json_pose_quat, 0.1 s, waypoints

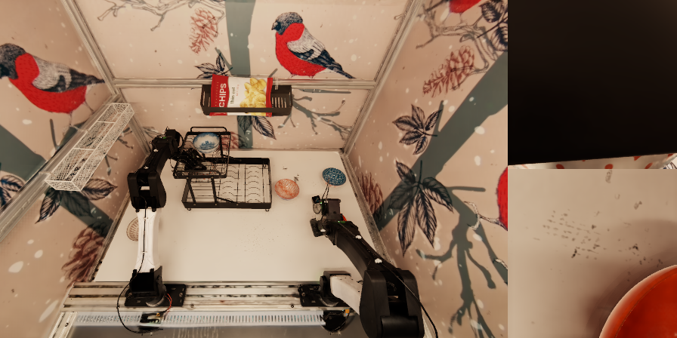R 256 -321 49, 50 -11 -86, 17 -96 22, 40. L 548 211 95, 22 -68 -70, 96 27 3, 46. Camera -139 -32 861, 65 -1 -76, 0 -100 1
{"right": {"position": [0.256, -0.321, 0.049], "rotation": [0.087, 0.957, 0.114, 0.253], "gripper": 0.040}, "left": {"position": [0.548, 0.211, 0.095], "rotation": [0.318, 0.561, 0.731, -0.223], "gripper": 0.046}}

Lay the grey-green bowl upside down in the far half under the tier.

{"right": {"rotation": [0.083, 0.958, 0.111, 0.250]}, "left": {"position": [0.544, 0.210, 0.093], "rotation": [0.318, 0.557, 0.730, -0.237], "gripper": 0.001}}
